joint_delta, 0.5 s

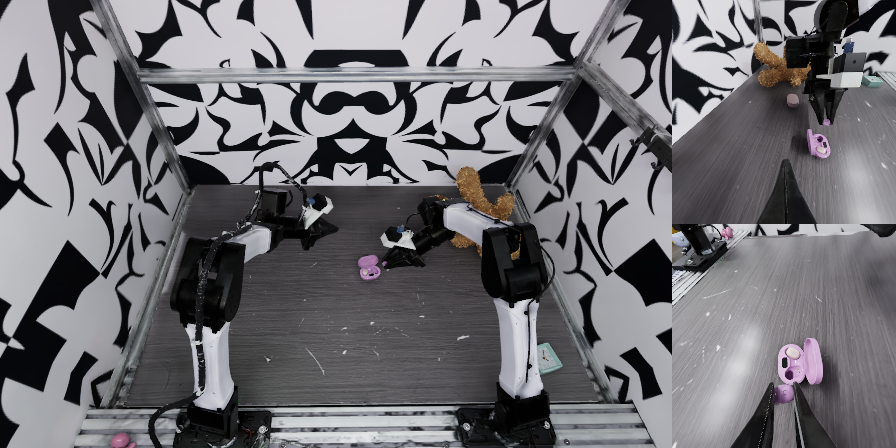R joints 12 133 100 -61 -54 -91, 391 -84 65, -21 78 -59, 97 22 -6, 19. L joints -12 117 76 3 58 34, 455 66 136, 22 -91 -35, -97 -25 2, 0. Camera -115 73 879, 62 -1 -78, -1 -100 1

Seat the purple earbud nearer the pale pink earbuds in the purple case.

R478556558446431409497
